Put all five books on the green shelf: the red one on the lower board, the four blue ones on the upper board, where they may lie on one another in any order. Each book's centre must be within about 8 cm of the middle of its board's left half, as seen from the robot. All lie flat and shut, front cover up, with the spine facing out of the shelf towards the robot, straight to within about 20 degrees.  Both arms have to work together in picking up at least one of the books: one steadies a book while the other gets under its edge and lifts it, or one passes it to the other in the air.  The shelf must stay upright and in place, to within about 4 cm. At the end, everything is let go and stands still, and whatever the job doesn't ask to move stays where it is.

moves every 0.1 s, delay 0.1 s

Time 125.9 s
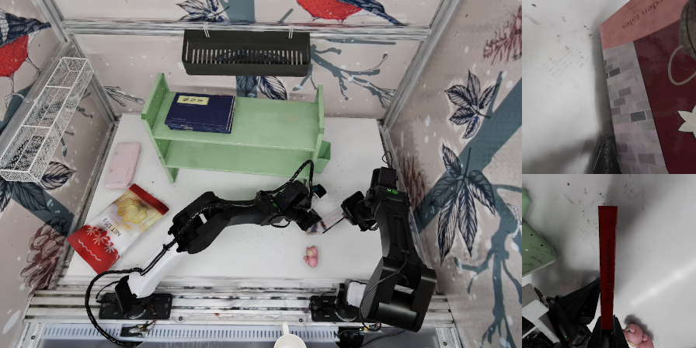C557 R571718353477591533554540426004 L550745359578562504538457418000

R497471490512522494496 L406453485484480512500
R480461477521519492496 L402444497481472506500
R468459468526515492496 L406435507481467500500
R452468468525501498496 L414428515484461493500
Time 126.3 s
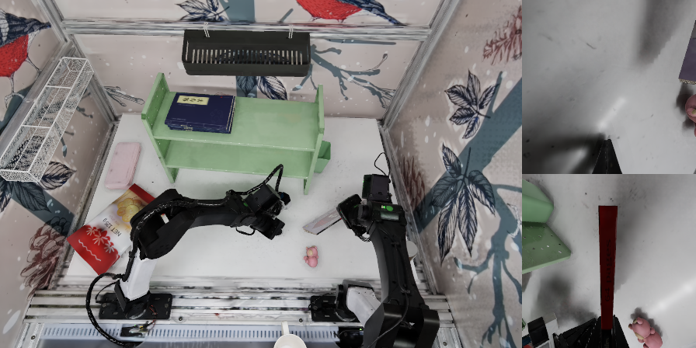C557 R564708347487586549554548430004 L512745348556583498565455439000

R444475472521491504496 L421423519487457488500
R434477485520483507496 L422427521490452484500
R424476497521478508496 L420433522491449484500
R419469513526483508496 L418440524495446484500
